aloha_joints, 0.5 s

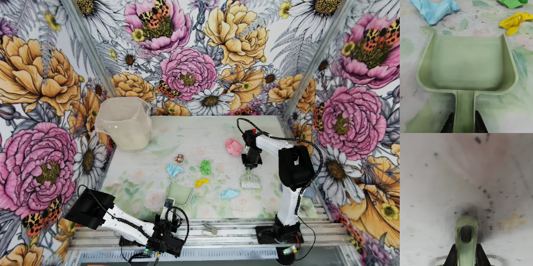R joints 12 114 79 -61 -1 15, 328 -227 19, -11 0 -99, -4 -100 1, 18. L joints -107 63 11 -43 -54 -95, 105 182 21, 79 -20 -59, -25 -97 0, 19. Camera -125 56 884, 64 -1 -77, -1 -100 0
[-1.861, 1.097, 0.198, -0.743, -0.947, -1.655, 0.20, 0.213, 1.996, 1.377, -1.061, -0.021, 0.264, 0.19]

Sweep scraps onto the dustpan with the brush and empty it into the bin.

[-2.039, 1.148, 0.405, -1.031, -0.894, -1.837, 0.00, 0.452, 1.808, 1.508, -0.987, 0.212, 0.596, 0.00]
